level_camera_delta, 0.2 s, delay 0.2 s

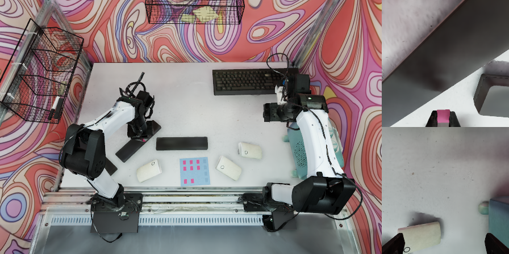R 319 736 435, 0 92 40, 100 0 0, 80. L -214 879 403, -2 100 -5, 99 2 11, 11. Camera 945, -1 89 46, 100 1 0

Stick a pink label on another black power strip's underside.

R500500500500500500499 L472502511505503497489
